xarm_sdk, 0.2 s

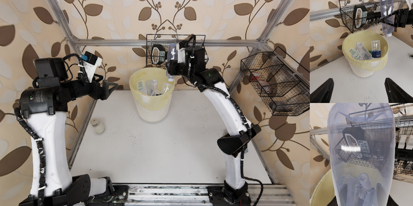R 516 -16 414, 85 43 -32, 36 -90 -26, 43. L 337 257 454, 75 -51 -41, -56 -83 1, 80. Camera -57 63 802, 63 1 -77, 1 -100 0
right.set_servo_cartesian([515.9, -15.8, 414.2, -140.9, -65.7, -14.9])
right.set_gripper_position(390)
left.set_servo_cartesian([337.1, 257.1, 454.4, 179.2, -65.5, -33.5])
left.set_gripper_position(734)

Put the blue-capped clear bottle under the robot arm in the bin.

right.set_servo_cartesian([515.0, -11.7, 428.3, -136.1, -67.8, -18.4])
right.set_gripper_position(237)
left.set_servo_cartesian([338.1, 257.2, 452.1, 178.5, -65.1, -33.3])
